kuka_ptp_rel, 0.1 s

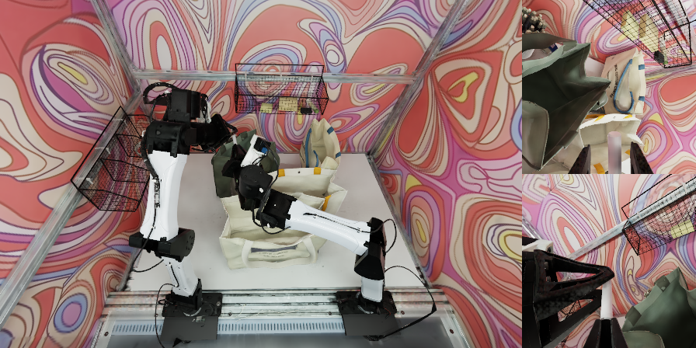R joints 66 113 110 10 51 29, 343 140 435, 97 25 8, 25 -79 -56, 10. L joints -12 105 146 -78 22 -41, 398 162 446, 65 -51 -57, 4 -72 69, 30. Camera -119 80 886, 63 -2 -78, -1 -100 1

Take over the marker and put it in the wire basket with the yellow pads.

R: GRIP(6.0)
L: PTP_REL {A1 0.50, A2 -0.34, A3 0.48, A4 -0.89, A5 -0.10, A6 -0.04}
